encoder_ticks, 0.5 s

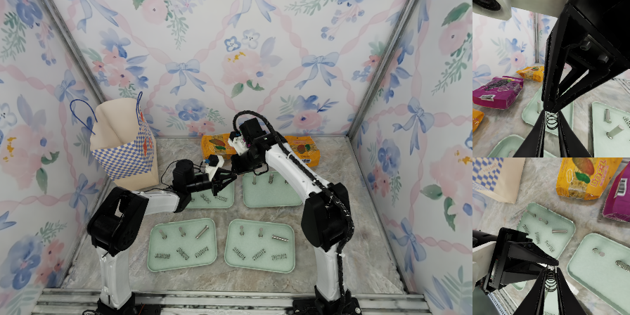R joints 25 116 110 -56 -18 4, 425 -45 185, 27 48 -84, 47 -82 -32, 16. L joints -26 118 65 44 46 2, 420 -33 154, 29 -95 -11, -95 -30 9, 17. Camera -103 -56 878, 64 1 -76, -3 -100 -3
2336,3366,3297,1414,1846,2093,16,1755,3396,2783,2553,2576,2075,17

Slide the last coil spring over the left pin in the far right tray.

2305,3370,3286,1423,1844,2140,0,1815,3302,2706,2454,2627,2166,31
